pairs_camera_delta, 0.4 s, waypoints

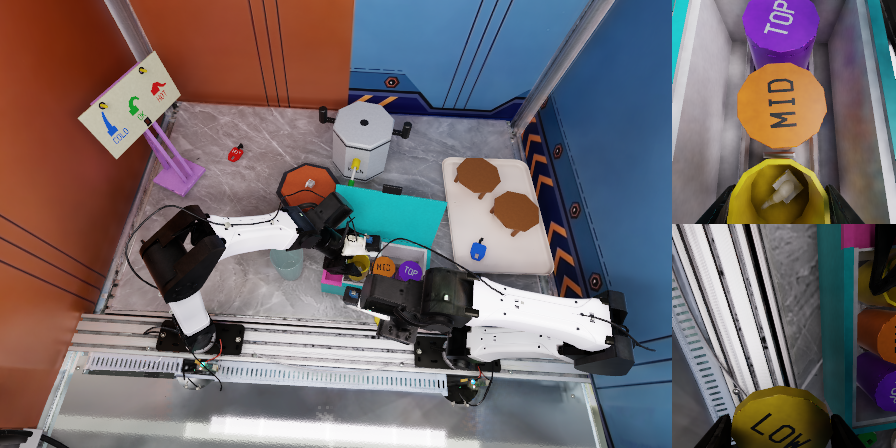R 110 193 752, -18 33 92, 28 -88 37, 58. L 56 97 905, 63 47 62, -17 86 -48, 56. Camera 913, 2 -46 -89

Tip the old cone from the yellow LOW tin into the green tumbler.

R: position x=+44 y=-4 z=-20 rotation rx=+4.1 ry=-11.1 rz=+6.8 grip=-3 | L: position x=-4 y=-26 z=-60 rotation rx=+0.8 ry=+1.3 rz=-0.4 grip=-6
